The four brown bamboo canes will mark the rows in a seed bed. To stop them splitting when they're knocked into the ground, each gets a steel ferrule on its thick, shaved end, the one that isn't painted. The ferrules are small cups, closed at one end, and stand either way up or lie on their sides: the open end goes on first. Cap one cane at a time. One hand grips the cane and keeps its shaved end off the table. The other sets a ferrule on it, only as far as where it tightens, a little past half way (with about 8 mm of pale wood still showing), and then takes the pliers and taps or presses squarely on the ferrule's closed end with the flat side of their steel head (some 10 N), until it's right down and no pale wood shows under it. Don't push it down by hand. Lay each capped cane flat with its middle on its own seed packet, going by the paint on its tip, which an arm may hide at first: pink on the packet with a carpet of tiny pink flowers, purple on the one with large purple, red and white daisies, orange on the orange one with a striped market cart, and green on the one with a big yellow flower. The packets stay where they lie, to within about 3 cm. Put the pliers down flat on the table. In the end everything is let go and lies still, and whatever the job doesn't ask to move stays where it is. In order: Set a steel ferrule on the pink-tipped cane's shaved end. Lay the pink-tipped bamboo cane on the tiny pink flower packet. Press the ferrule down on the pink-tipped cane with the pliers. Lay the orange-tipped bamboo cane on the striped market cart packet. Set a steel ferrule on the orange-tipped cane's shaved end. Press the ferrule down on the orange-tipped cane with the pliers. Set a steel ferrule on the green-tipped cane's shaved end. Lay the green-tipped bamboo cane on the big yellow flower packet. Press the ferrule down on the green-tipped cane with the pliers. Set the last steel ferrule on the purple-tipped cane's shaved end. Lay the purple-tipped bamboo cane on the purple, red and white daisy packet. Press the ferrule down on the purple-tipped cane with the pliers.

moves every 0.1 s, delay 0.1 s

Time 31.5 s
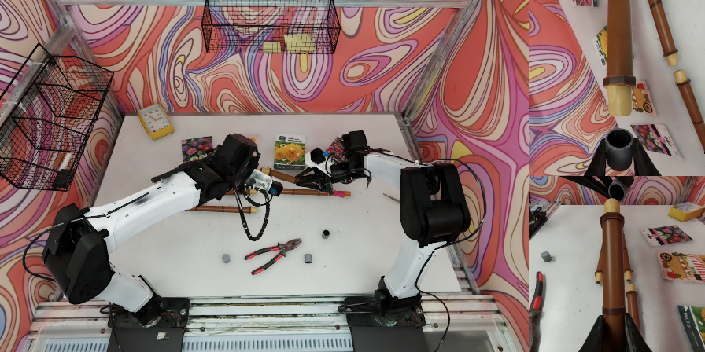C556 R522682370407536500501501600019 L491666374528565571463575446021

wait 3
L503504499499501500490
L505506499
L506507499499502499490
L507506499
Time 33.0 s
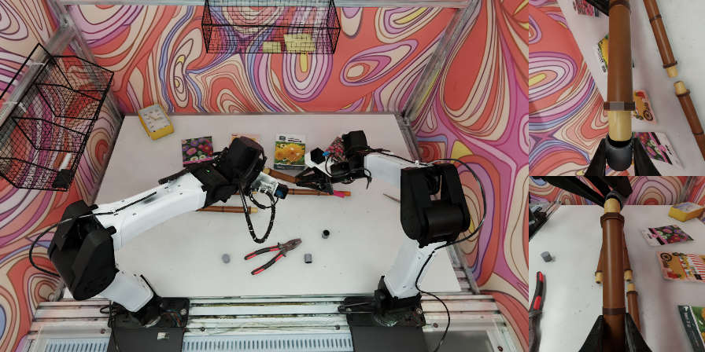C556 R522682370407536500501501600019 L496668374530565570463576446021

L499503500
L499503500
L499503500
L499502500
L498503500
L498502499
L499502499
L499502499
L498503499
L498502499
L499502499
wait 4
L500499500
L501498498
L502497497
L502497496500499501490
L503496495
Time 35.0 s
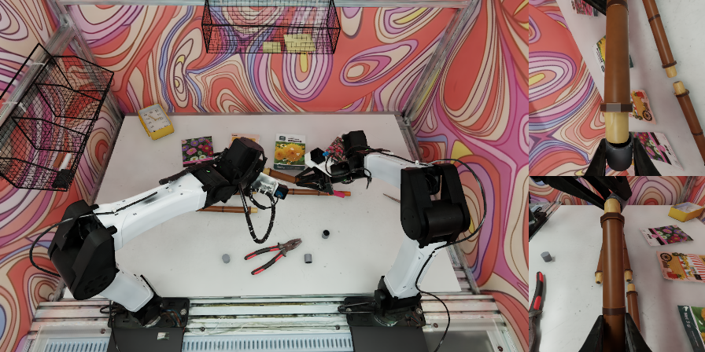C556 R522682370407536500501501600019 L495669373529565570463575446021

L503496494502494504490
L502496494504490507490
L502496495506486510490
L502498496507484512490
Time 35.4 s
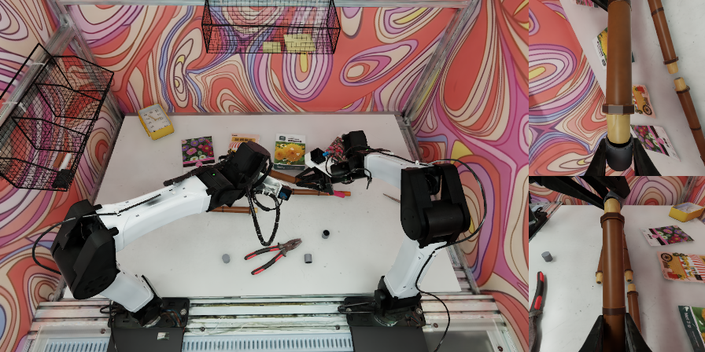C556 R522682369407536500500501600019 L496668372520563575463576446021

L501498496508483513490
L500498497508482513490
L500499498508482512490
L501500498508482512490
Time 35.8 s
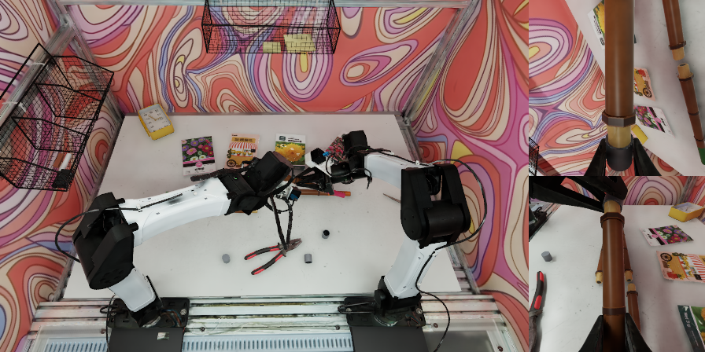C556 R522682370407537500501501600019 L496668372498557582462575447021

L500500499506487508490
L500500498503493505490
L498499498501496503490
L498498498500498503490
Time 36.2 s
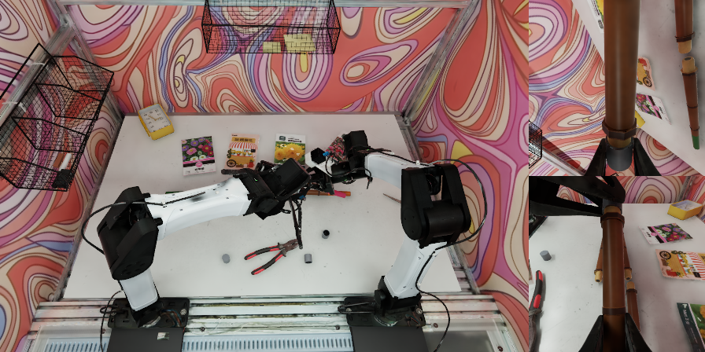C556 R522682370407537501501501600019 L498668372487553584464576446021

L498498498500499503490
L498499498500499503490
L498499498500499503490
L498499498500500503490
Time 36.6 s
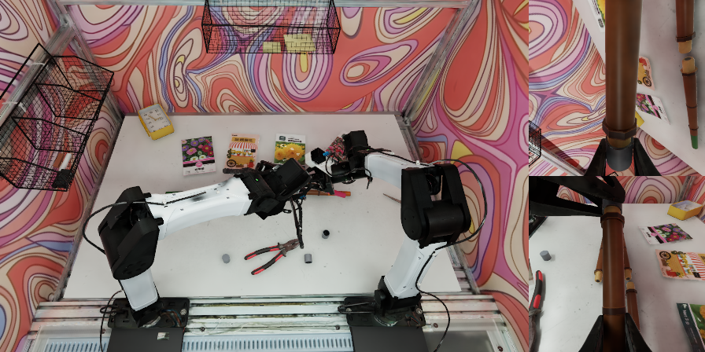C556 R522682370407537501501501600019 L497668372487553584464576446021

L498499498500500503490
L498500499
hold
hold
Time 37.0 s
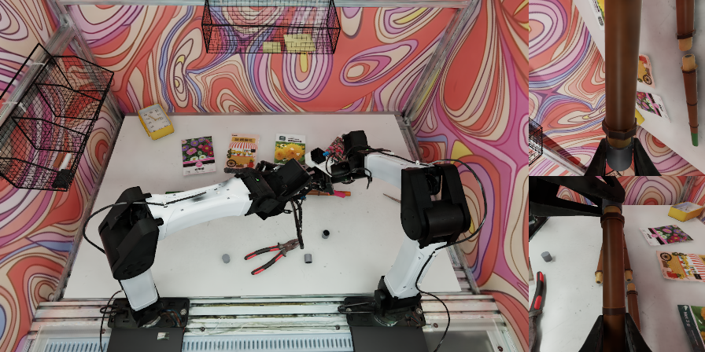C556 R522682369407536500501501600019 L497668372486552584463576446021

hold
hold
L501501500
L502502500
L501502500
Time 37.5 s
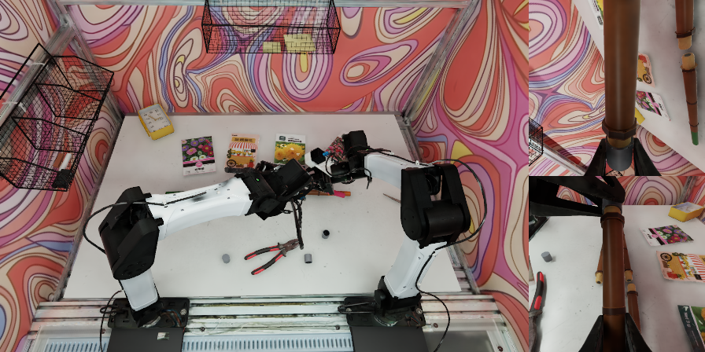C556 R522682369407536500501501600019 L497668372485552584462576447021

L502502500
L501502500499500500536
L501502500499500500536
L501501499499500500529
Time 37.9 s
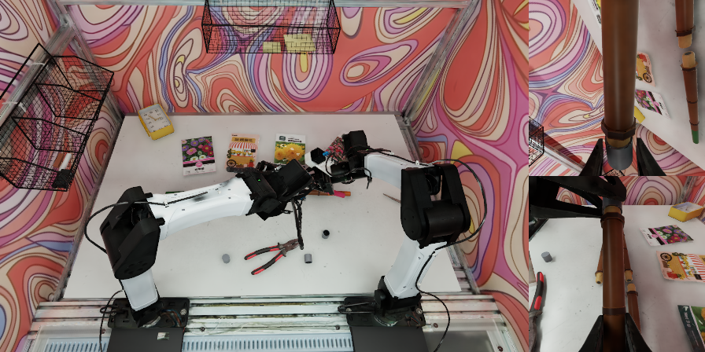C556 R522682370407536500501501600019 L497668371484552584461574446054

L502498500
L499492497500500497500
L497488494500499496500
L493483489498498495500
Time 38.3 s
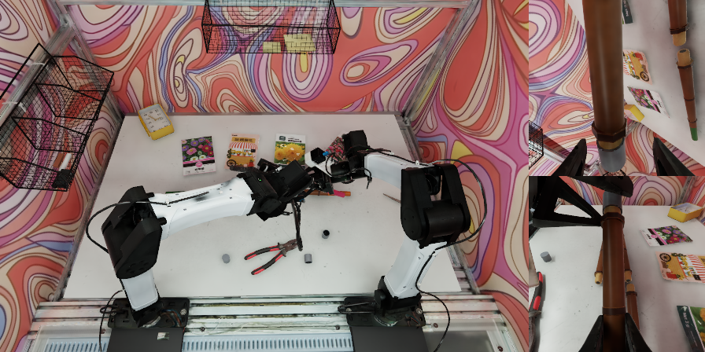C556 R522682370407536501501501600019 L496669371483553583459573445055

L490477485497496493500
L493480479494493489510
L496486474491490486510
L503502471487487485506
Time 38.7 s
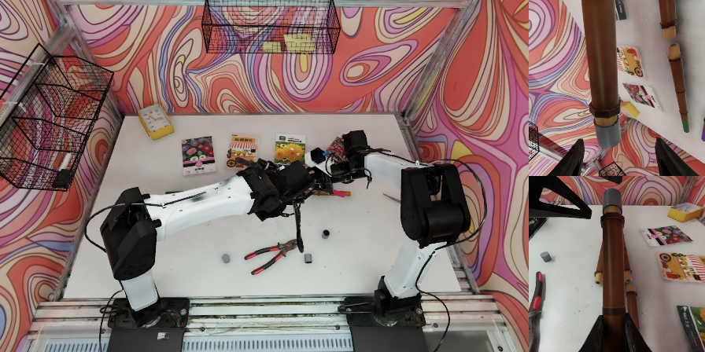C556 R522682370407536501501501600019 L495665366481558580465572440065

L507516469483485485500
L510529469480483486500
L510536468478483488500
L510535467478482487500
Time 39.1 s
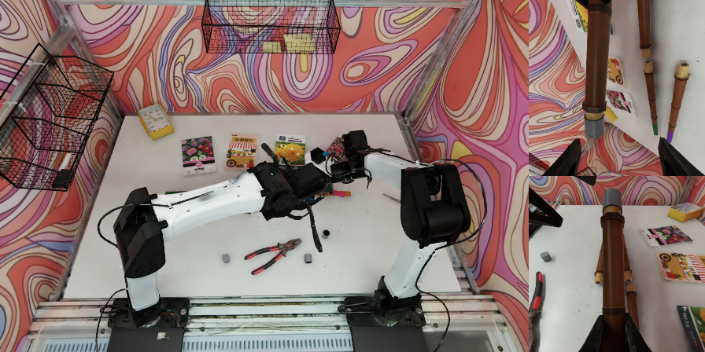C556 R522682370407536501501501600019 L500670358480571568482565426065

L512531467479482486500
L513530466479481486500
L515530466479481486500
L515530466478481487500
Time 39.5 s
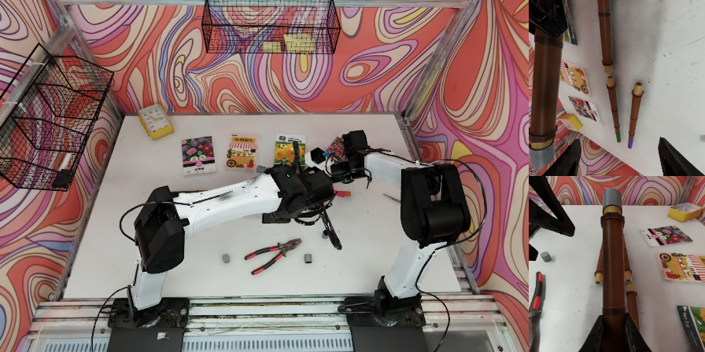C556 R522682370407536501501501600019 L505680350480584550502552414065

L516530466478482487500
L517529466478482486500
L518528465478482486500
L520529465478482486500
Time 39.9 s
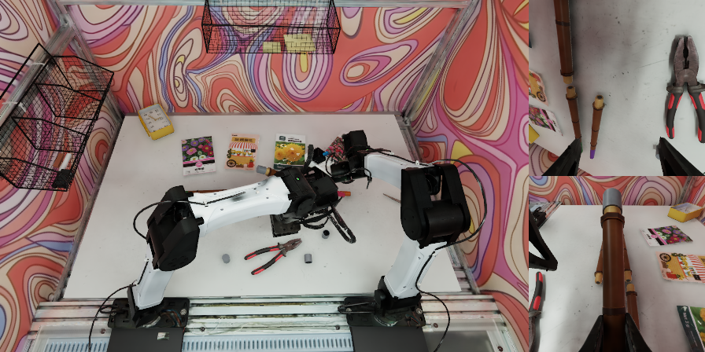C556 R522682370407536501501501600019 L510688341484594531522534408065

L521529467479483487500
L517524474484487490500
L512525479486489492500
L509524483488491493500
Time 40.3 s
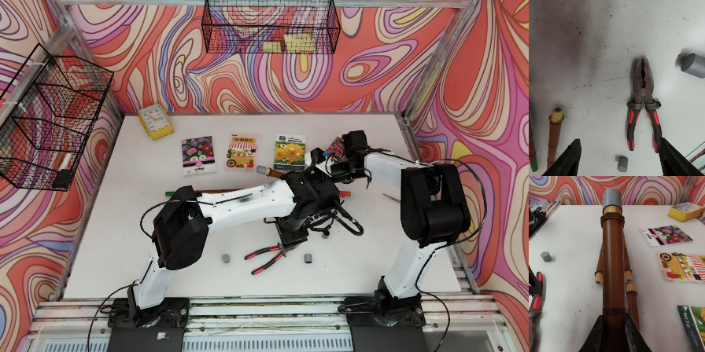C556 R522682370407536500501501600019 L515695334491599515536517408065

L508524485489491493500
L507522488490492494500
L506519492492494495500
L505517494494495496500
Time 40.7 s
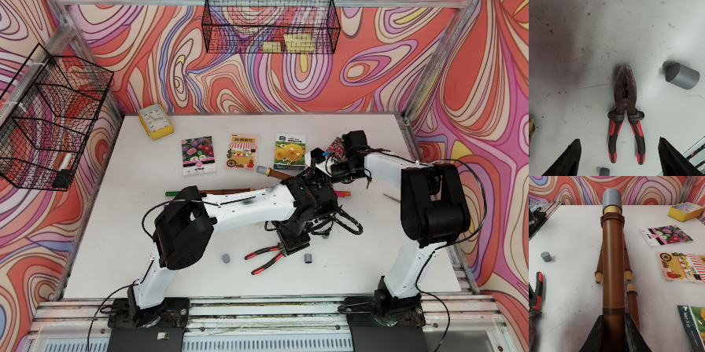C556 R522682370407536500501501600019 L517700330495600507542509410065

L503516496495496497500
L501515497495497498500
L501515497495497498500
L499515498496497498500
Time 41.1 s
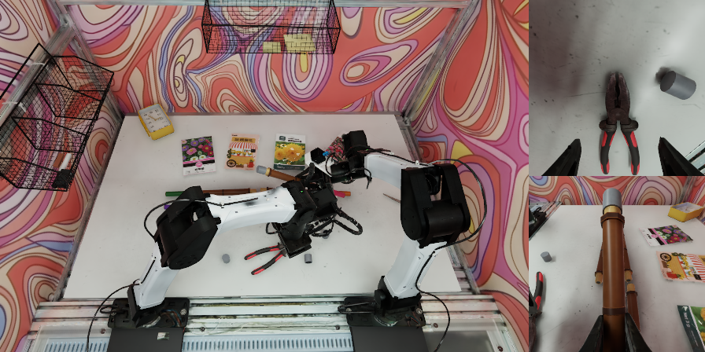C556 R522682370407536500501501600019 L518703330497600505544506410065

L499512498496497498500
L499509499497497499500
L500506499497497498500
L499505499497498499500
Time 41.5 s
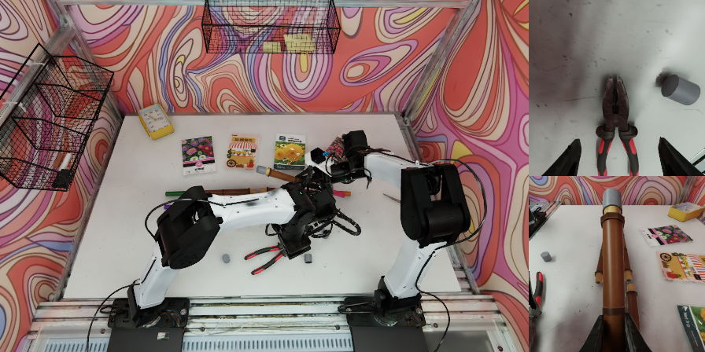C556 R522682370407536500501501600019 L518705330498600504544505411065

L498505499497498499500
L497505499497498500500
L497505499497498500500
L499503499
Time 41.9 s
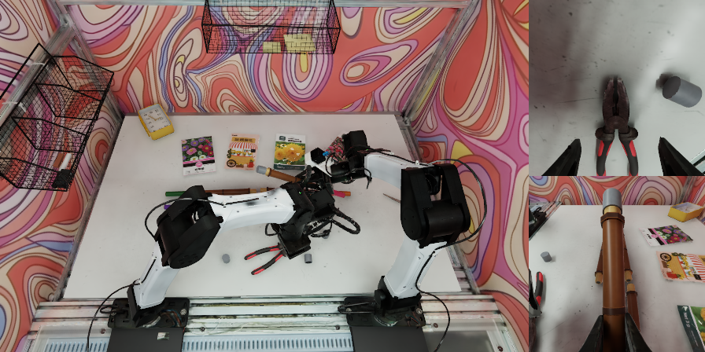C556 R522682370407536500501501600019 L518706330498600503546503411065

L500502498
hold
hold
hold
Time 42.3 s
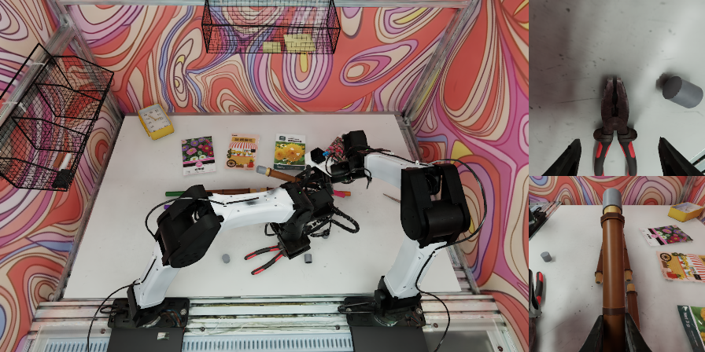C556 R522682370407536500501501600019 L518706329499600501546502411065

hold
L500506502
L501510504
L501512505501501500500
L501509505
L501507504
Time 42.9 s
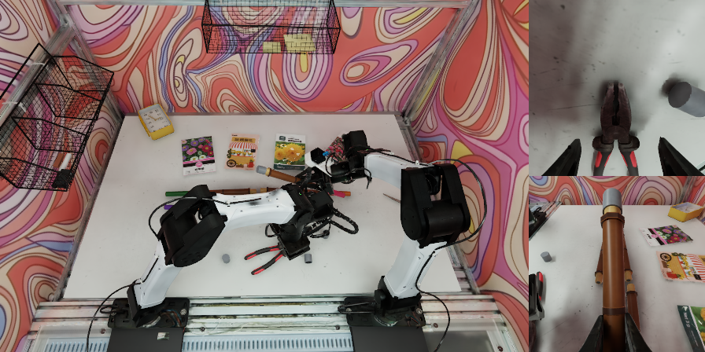C556 R522682370407536500501501600019 L517710330498600501547502412065

L502506504
L501508504
L501509503
L501508503
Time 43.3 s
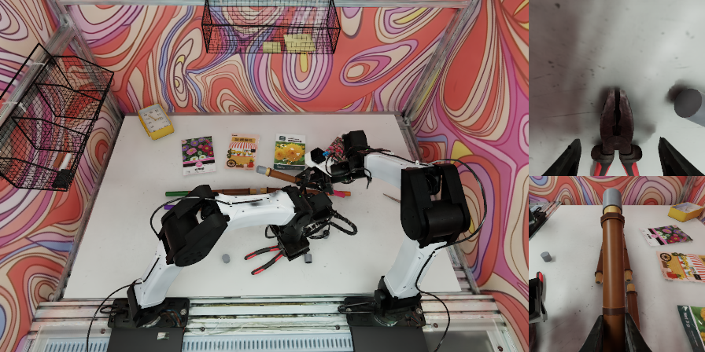C556 R522682370407536500501501600019 L518712330498600501547502412065

L501505503
L501502503
L501500503
L500499503
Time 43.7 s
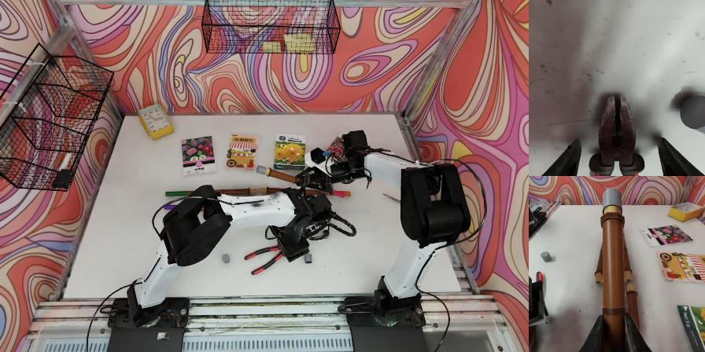C556 R522682370407536500501501600019 L518714330498600501547502412065

L500499502
L500500503
L500500502
hold
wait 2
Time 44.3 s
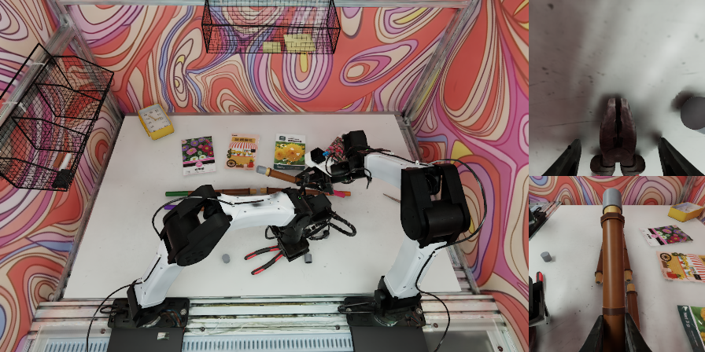C556 R522682370407536500501501600019 L518714330499600501546502411065

L500499501500500500460
L500499501500500500460
L500499501500500500460
L500499500500500500473
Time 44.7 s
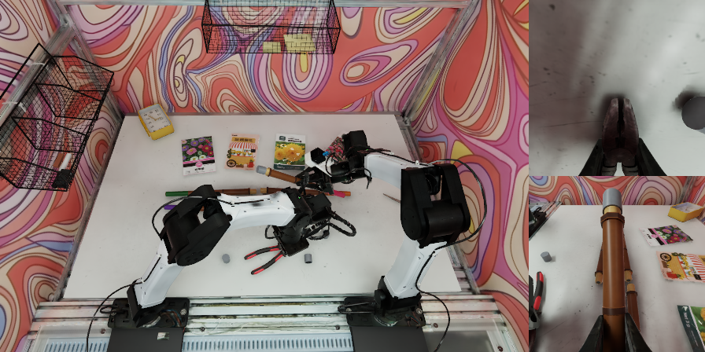C556 R522682370407536500501501600019 L518714331499600502546502411025

L500499499500500500475
L500499499500500500476
L500499499500500500476
L500489499
L499479499
L499465499
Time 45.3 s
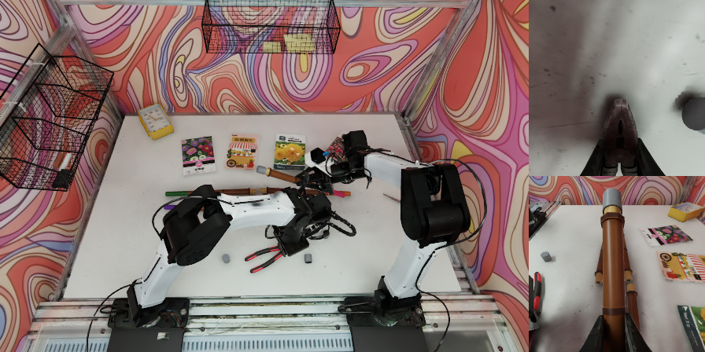C556 R522682370407536500501501600019 L518713330498600501546502411025

L499452500
L493445503500500494490
L485443505500500489490
L473446509500501483490
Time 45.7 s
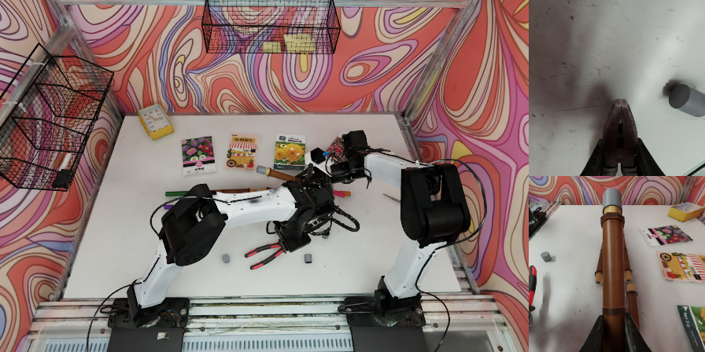C556 R522682370407536500501501600019 L517705332500600501546501411025

L467452511499501479490
L468460513499503475490
L475464515500504472490
L482465518501505469490
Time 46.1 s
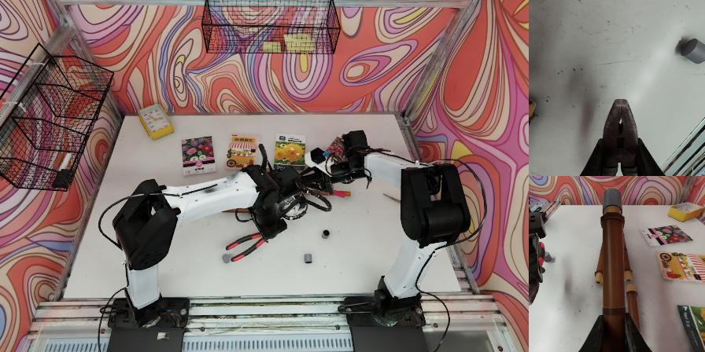C556 R522682370407536500501501600019 L502695336516599498548491413025

L486462520502506468490
L490460523502507466490
L492458524503507465490
L495457525503508465490
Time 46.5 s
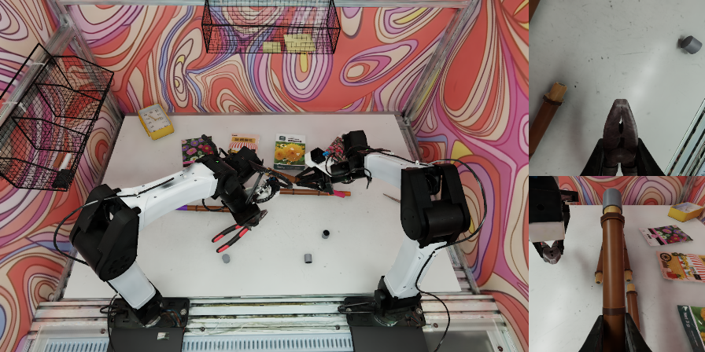C556 R522682370407536500501501600019 L492689344539592497546478414025

L497455525503508465490
L501453527504509464490
L504451528504508464490
L506449531504508464490
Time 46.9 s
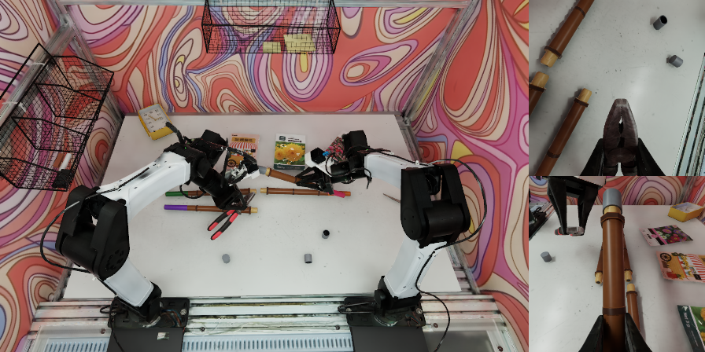C556 R522682370407536500501501600019 L486683353561579497539466415025

L506450532504508464490
L511456527503508467490
L515461519503508471490
L518465513503507474490
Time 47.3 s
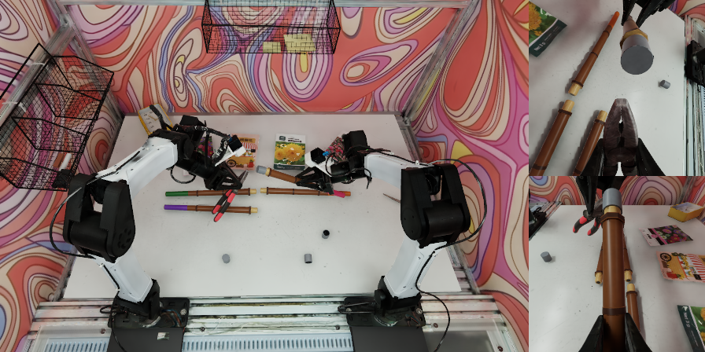C556 R522682370407536500501501600019 L484676365578562497529459414025

L517467507503506478490
L517471504503505483490
L517474504504504486490
L517477503505503488490
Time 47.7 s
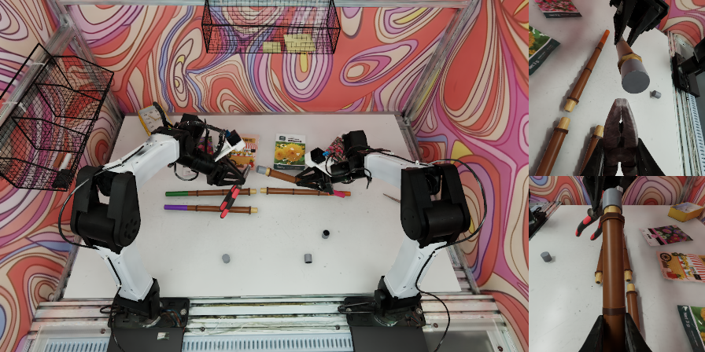C556 R522682370407536500501501600019 L487675366583555493522455413025

L518479502504502489490
L518481501503502489490
L519483499502503490490
L515484497501503490490
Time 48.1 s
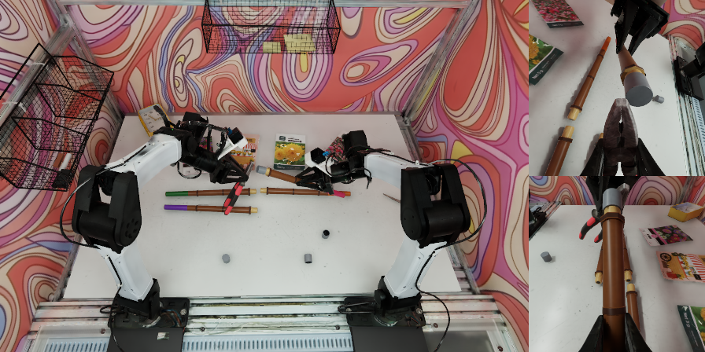C556 R522682370407536500501501600019 L490674368584553495522458412025

L512484497501503491490
L510483497501502491490
L509483497501502491490
L509483496500502491490
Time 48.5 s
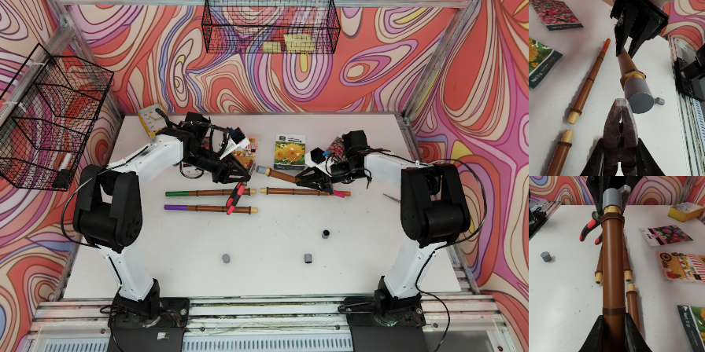C556 R522682370407536500501501600019 L491675368585553495522458412025

L509482496501503491490
L508483496501503492490
L506485497501502493490
L503488498501502495490
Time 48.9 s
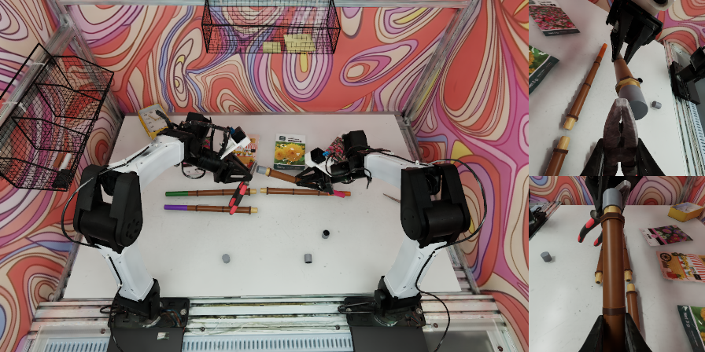C556 R522682370407536500501501600019 L493673368587548494518456412025

L502491499501501497490
L500494499
L500496500
L499496500
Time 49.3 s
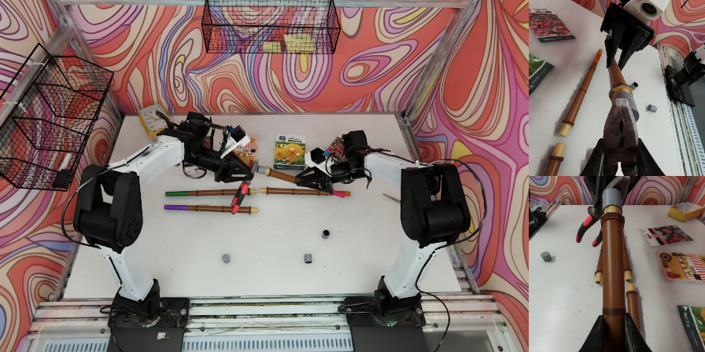C556 R522682370407536500501501600019 L493671367589546493516455412025

L499496500
L499497500
L499498500
hold
